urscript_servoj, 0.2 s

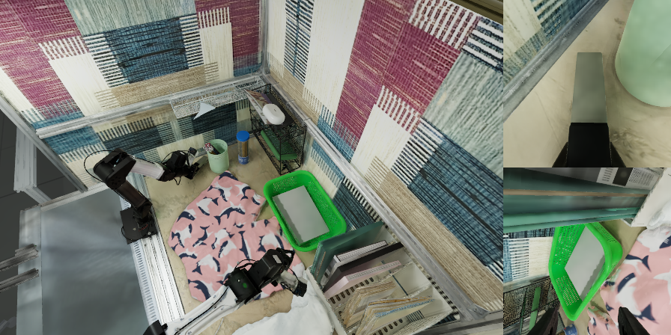R joints 11 86 72 -22 -1 79, 441 -215 233, 79 18 -59, -53 -29 -80, 52. L joints 23 81 24 15 -8 -7, 305 456 39, 62 41 -68, 55 -84 -1, 26. Camera 199 -425 1152, 27 54 -80, 90 -44 0
servoj([0.1853, 1.4997, 1.2554, -0.3790, -0.0184, 1.3841]) # right
rq_move(112) # right
servoj([0.3969, 1.4205, 0.4166, 0.2682, -0.1314, -0.1150]) # left
rq_move(184) # left

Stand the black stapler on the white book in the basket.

rq_move(111) # right
servoj([0.3919, 1.0931, 0.4205, -0.0661, -0.1339, -0.1186]) # left
rq_move(255) # left
